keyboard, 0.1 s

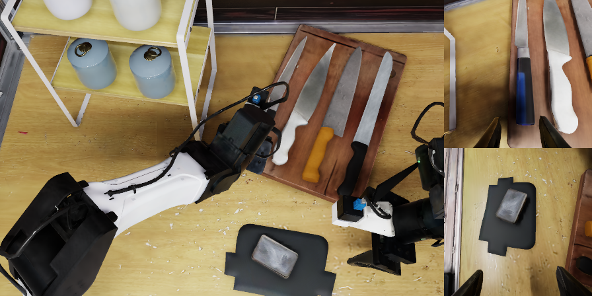R 192 730 192, -60 80 2, 12 7 99, 76. L 28 774 407, 27 71 65, 91 3 -40, 38. Camera 855, -3 90 44, 100 4 0

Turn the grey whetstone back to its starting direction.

R> a7 k1 e1 l2 L> a12 r1 s9 x1
